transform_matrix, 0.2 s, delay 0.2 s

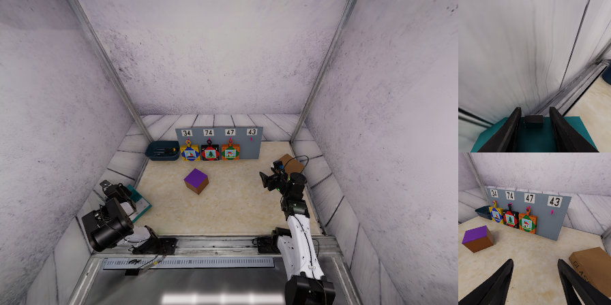R 286 -259 253, 87 41 -27, 42 -91 -1, 64. L 251 574 114, 55 74 -39, 80 -60 0, 41. Camera -142 -67 893, 66 0 -75, 0 -100 0
right matrix: 0.246 0.424 0.871 0.286 0.109 -0.906 0.410 -0.259 0.963 -0.006 -0.269 0.253; gripper: 0.064
left matrix: 0.230 0.803 0.550 0.251 0.315 -0.597 0.738 0.574 0.921 0.004 -0.390 0.114; gripper: 0.041

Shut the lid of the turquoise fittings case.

right matrix: 0.246 0.424 0.872 0.286 0.108 -0.906 0.410 -0.259 0.963 -0.007 -0.269 0.253; gripper: 0.065
left matrix: 0.247 0.806 0.538 0.248 0.332 -0.592 0.735 0.573 0.910 -0.003 -0.414 0.107; gripper: 0.032
